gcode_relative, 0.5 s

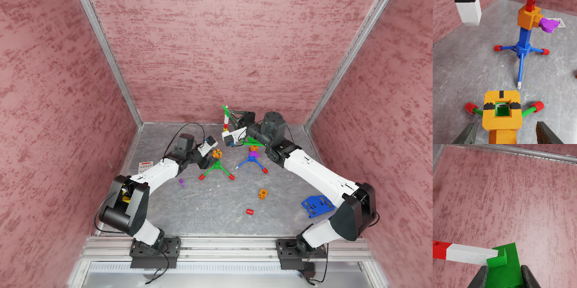R 407 2 396, 71 70 -4, -8 13 99, 33. L 367 73 176, 44 -74 -50, -86 -51 -1, 57. Camera -120 75 863, 63 -2 -78, 0 -100 3

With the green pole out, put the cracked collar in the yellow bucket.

T1 G91 G1 X0.0 Y0.0 Z0.0 A0.0 B0.0 C0.0 S20.0
T2 G91 G1 X5.8 Y-11.3 Z-7.4 A0.0 B0.0 C-0.6 S58.1
